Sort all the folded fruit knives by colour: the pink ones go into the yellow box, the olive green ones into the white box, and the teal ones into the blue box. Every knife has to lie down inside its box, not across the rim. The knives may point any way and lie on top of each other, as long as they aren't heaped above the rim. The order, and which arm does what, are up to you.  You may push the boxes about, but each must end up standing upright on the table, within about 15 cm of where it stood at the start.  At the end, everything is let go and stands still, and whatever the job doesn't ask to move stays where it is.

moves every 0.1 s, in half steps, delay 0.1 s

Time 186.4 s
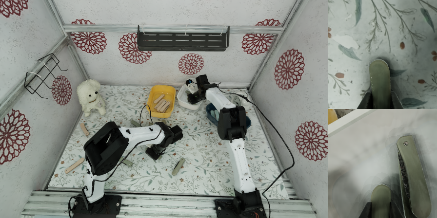C551 R545692425470584546586502552024 L484696334472595514559506580022

R468470539523490515490 L515504515510506502490
R468468537523490515490 L515502515508504502490
R468462535521490513490 L515502515508504500490
R467456533523490513490 L515502515506504498490
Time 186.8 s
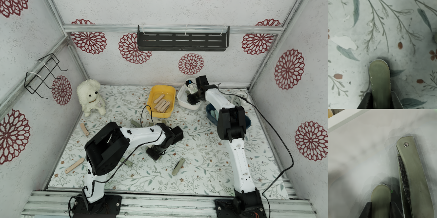C551 R545694426470583547586501552024 L484696335471594516560506580022

R467452533523490515490 L515500513506502498490
R467452533523490515490 L515500513506502498490
R469454533521490513490 L515500513506502498490
R471456529519490513490 L513500511
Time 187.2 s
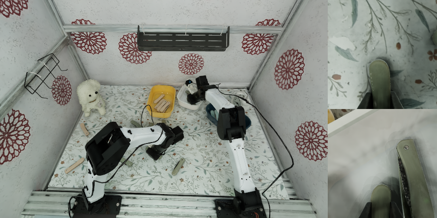C551 R544693427469582548585502552024 L484696335470594516561505579022

R479462525516492509490 L510500508
R487472519512496505490 L508500506
R492484510508498504490 L506500504
R498488506
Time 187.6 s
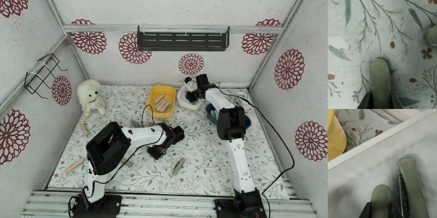C551 R541690430464577552583502555024 L485696336471594518561503579022

R500492504
hold
hold
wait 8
R502498498500500498523 L500500498498500500525
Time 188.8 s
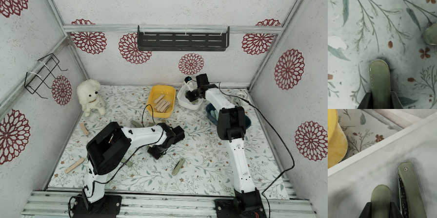C551 R541689431463576553583502555024 L486696337471594519561503579022

R502498498500500498523 L500500500498500500525
R502498498500500498516 L496498496498500502516
R502496498 L486500491496500506500
R504480494 L486486491496500506500
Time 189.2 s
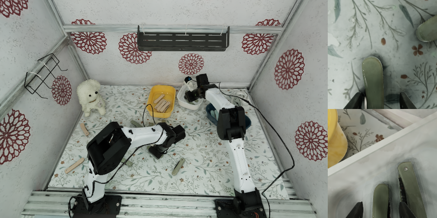C551 R541689431463576553583502555045 L488696338474594520561500579045

R506464490 L483472489496500506500
R507440476496508500500 L470452493498502506500
R506414464494514500500 L458434502502504506500
R502406446492520500500 L443426515506506502500
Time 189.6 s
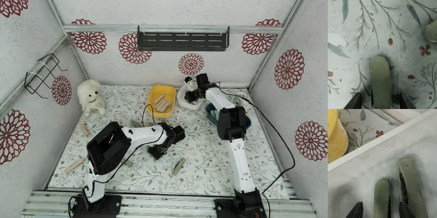C551 R542687429464578552584502554046 L486695336472594517562504579045

R501416432490524500500 L427424521508506502500
R492448416486526501500 L411438524508506504500
R484472411484528501500 L407452524508508506500
R484490409484530501500 L409462526510510506500
